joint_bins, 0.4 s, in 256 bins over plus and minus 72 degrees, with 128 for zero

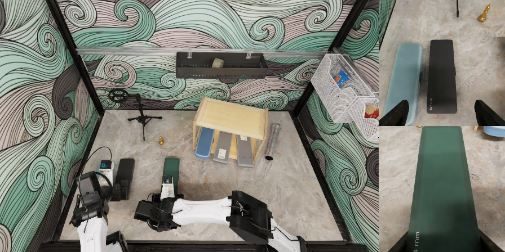R joints 78 132 100 -45 44 74, 209 142 57, 71 2 -70, 0 -100 -3, 68. L joints 24 40 25 -31 17 16, 233 354 124, 72 1 -69, 1 -100 0, 85. Camera -121 67 899, 64 -1 -76, 0 -100 1

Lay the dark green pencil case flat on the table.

128 132 127 133 125 124 73 128 128 128 128 128 128 229
